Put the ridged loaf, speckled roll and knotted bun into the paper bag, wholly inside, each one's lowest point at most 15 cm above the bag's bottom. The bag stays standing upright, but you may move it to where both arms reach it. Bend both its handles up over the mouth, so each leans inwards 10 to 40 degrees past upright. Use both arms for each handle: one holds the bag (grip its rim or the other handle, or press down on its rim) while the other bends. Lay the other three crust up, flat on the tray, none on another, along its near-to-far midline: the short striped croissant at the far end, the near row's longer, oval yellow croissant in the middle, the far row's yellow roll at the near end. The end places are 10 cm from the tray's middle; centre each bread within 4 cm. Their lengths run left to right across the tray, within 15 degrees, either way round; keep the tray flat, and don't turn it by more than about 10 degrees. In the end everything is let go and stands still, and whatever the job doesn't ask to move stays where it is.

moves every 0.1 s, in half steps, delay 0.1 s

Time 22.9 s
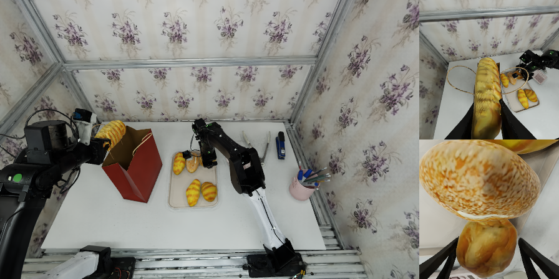C549 R502711402497598517480482596095 L425625360515557580598499482029

R502508500 L503642525404500520490
R500502500500500500461 L500630500417500518490
R500502500500500500461 L499610494429500516490
R500502500500500500480 L498604487442502515490
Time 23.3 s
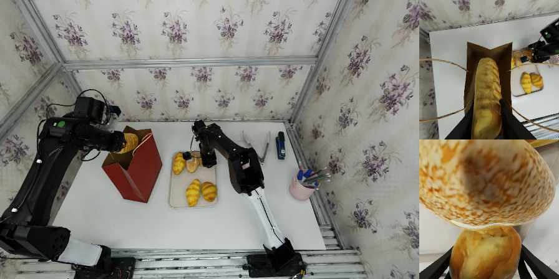C549 R502713402497599517480483596072 L427645371510587548598498482029

R500502498498500500489 L498600487449502512490
R500500498498500500489 L497592485457500510490
R500500498500500500489 L498586487462500509490
R500470498 L498566481470502508490
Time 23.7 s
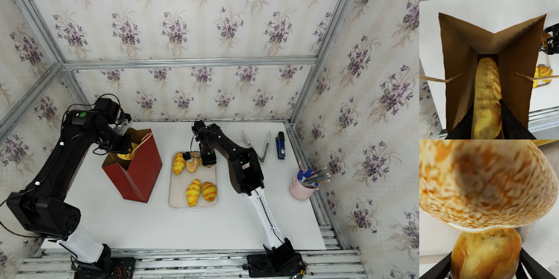C549 R502713402497599517480483597068 L427657373507595530598499482029

R500444498 L498550477474502507490
R497400495503506507490 L497536473480502506514
R496370491506510511490 L497530475482500507512
R490372467494532519490 L497530475482500507509
